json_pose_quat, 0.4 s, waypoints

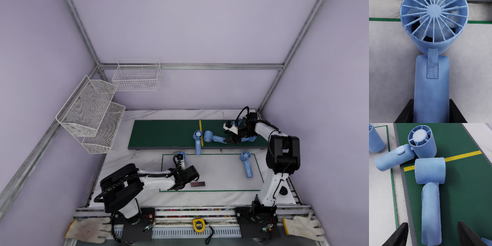R 416 -211 99, 21 72 -66, 96 -26 2, 62. L 215 70 28, 57 -5 -82, -2 -100 5, 34. Camera -118 64 894, 63 -1 -78, -1 -100 1
{"right": {"position": [0.416, -0.211, 0.099], "rotation": [0.243, -0.723, -0.557, -0.330], "gripper": 0.062}, "left": {"position": [0.215, 0.070, 0.028], "rotation": [0.026, 0.953, 0.000, 0.301], "gripper": 0.034}}

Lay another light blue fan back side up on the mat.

{"right": {"position": [0.415, -0.211, 0.099], "rotation": [0.244, -0.723, -0.556, -0.329]}, "left": {"position": [0.215, 0.084, 0.025], "rotation": [-0.002, 0.952, 0.002, 0.305], "gripper": 0.021}}
